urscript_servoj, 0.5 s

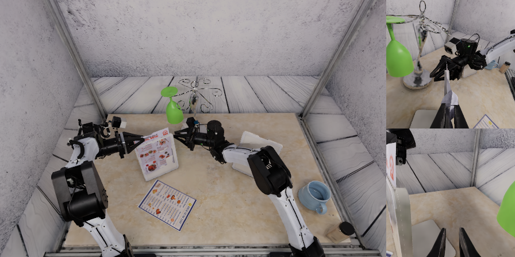R joints 34 142 99 38 -42 -2, 481 140 159, 26 96 -6, 96 -26 -1, 17. L joints 20 105 79 -50 85 62, 390 272 243, 37 -92 -9, -89 -38 25, 8. Camera -131 73 903, 66 -1 -75, -1 -100 0
servoj([0.5849, 2.4739, 1.7214, 0.6681, -0.7327, -0.0326]) # right
rq_move(206) # right
servoj([0.3554, 1.8368, 1.3741, -0.8742, 1.4778, 1.0817]) # left
rq_move(231) # left

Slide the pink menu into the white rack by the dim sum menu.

rq_move(209) # right
servoj([0.3528, 1.8246, 1.3440, -0.8215, 1.4707, 1.0696]) # left
rq_move(255) # left
